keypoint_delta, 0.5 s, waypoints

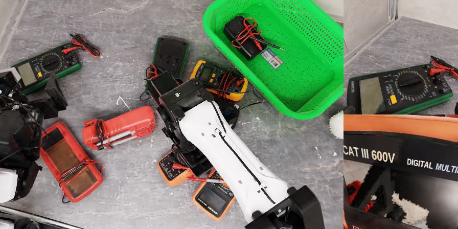R 51 705 114, 12 97 -19, 55 -23 -80, 88. L -325 660 275, -13 27 95, 98 -9 16, 88. Camera 750, 0 96 29, 100 0 0

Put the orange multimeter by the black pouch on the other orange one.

R501513500501503496504493489 L500500500
